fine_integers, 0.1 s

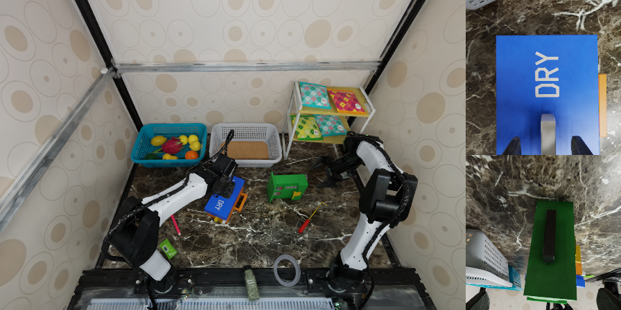R 365 -293 141, 4 60 -80, -99 -5 -10, 88. L 319 93 123, 40 -19 -90, -42 -91 1, 40. Camera -122 65 875, 64 0 -77, 0 -100 0
36478,-29318,14066,-19057,17478,5345,8785,31943,9311,12261,28953,-6350,6709,3958

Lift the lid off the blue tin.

36487,-29320,14065,-19056,17481,5353,8680,31621,9301,10534,29147,-6254,6273,3986
